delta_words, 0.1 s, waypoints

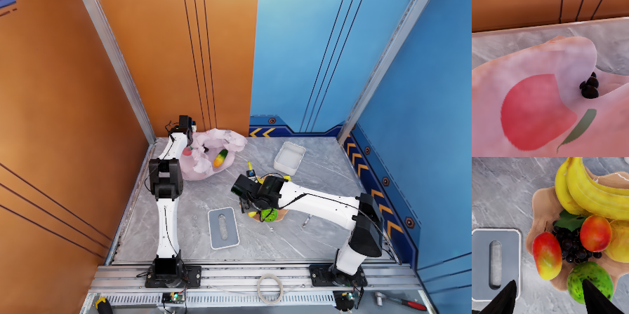R 71 717 374, -7 90 42, 98 -2 20, 69. L -230 778 740, 0 85 52, 100 5 -8, 95. Camera 876, 0 76 65, 100 0 0

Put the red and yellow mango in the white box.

R left 6 down 43 away 15 tipnear 1 open 1 L right 5 up 30 near 3 tipaway 1 open 1
